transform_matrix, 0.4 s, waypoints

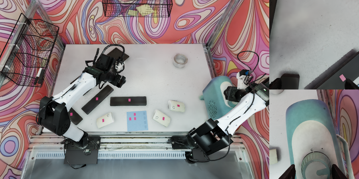R 203 -478 240, 54 -8 -84, -17 -99 -2, 51. L 343 101 162, 41 -36 -83, -59 -81 6, 86. Camera -142 -2 945, 46 1 -89, 0 -100 -1
right matrix: 0.825 -0.170 0.539 0.203 -0.154 -0.985 -0.076 -0.478 0.544 -0.020 -0.839 0.240; gripper: 0.051
left matrix: 0.696 -0.585 0.415 0.343 -0.464 -0.808 -0.362 0.101 0.548 0.060 -0.835 0.162; gripper: 0.086

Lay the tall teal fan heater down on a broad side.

right matrix: 0.825 -0.183 0.534 0.206 -0.158 -0.983 -0.092 -0.482 0.542 -0.009 -0.840 0.229; gripper: 0.050
left matrix: 0.696 -0.584 0.418 0.342 -0.466 -0.810 -0.355 0.101 0.546 0.053 -0.836 0.162
